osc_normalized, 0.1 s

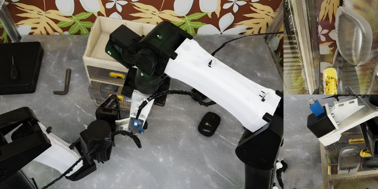R 247 -1 235, 24 8 -97, 23 96 14, 62. L 303 90 134, 99 -14 -9, -8 3 -100, 27. Camera -125 4 779, 57 0 -82, 0 -100 0

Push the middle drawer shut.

[0.000, 0.000, 0.000, 0.000, 0.000, 0.000, -0.30, 0.032, -0.004, -0.002, -0.001, 0.006, -0.002, 0.42]
